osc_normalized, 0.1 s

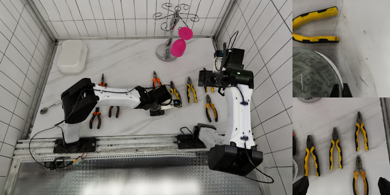R 230 -346 226, 55 -5 -83, -9 -100 0, 93. L 174 -130 54, 25 -39 -89, -97 -3 -26, 5. Camera -183 -34 845, 47 -2 -88, -4 -100 1

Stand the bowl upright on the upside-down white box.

[0.000, 0.000, 0.000, 0.000, 0.000, 0.000, -0.99, 0.001, 0.000, 0.051, 0.000, 0.000, 0.000, 1.00]
